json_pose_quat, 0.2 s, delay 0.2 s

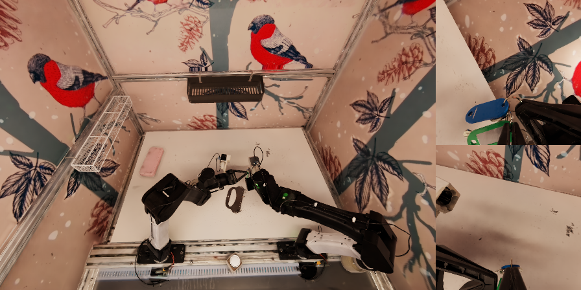R 294 -100 195, 88 20 -43, 26 -96 8, 2. L 293 -74 175, 26 -96 4, -43 -8 90, 2. Camera -125 49 899, 63 0 -77, -2 -100 -2
{"right": {"position": [0.294, -0.100, 0.195], "rotation": [0.036, -0.836, -0.131, -0.531], "gripper": 0.002}, "left": {"position": [0.293, -0.074, 0.175], "rotation": [0.677, 0.688, -0.066, 0.253], "gripper": 0.002}}

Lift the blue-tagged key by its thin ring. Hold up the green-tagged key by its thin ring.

{"right": {"position": [0.294, -0.099, 0.196], "rotation": [0.036, -0.836, -0.132, -0.531], "gripper": 0.000}, "left": {"position": [0.299, -0.075, 0.173], "rotation": [0.617, 0.660, -0.195, 0.381], "gripper": 0.000}}
